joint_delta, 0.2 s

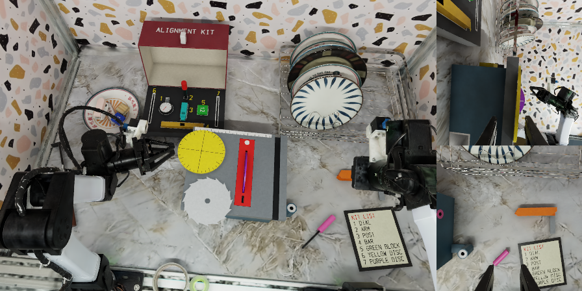R joints 5 72 76 -70 2 5, 273 -290 223, 42 0 -91, 0 -100 0, 27. L joints 4 102 29 52 71 -74, 335 171 122, 38 -92 -10, 7 -7 99, 29. Camera -7 22 887, 43 2 -90, 8 -100 1

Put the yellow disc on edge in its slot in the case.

R500500500500500500501 L498499484537525502501
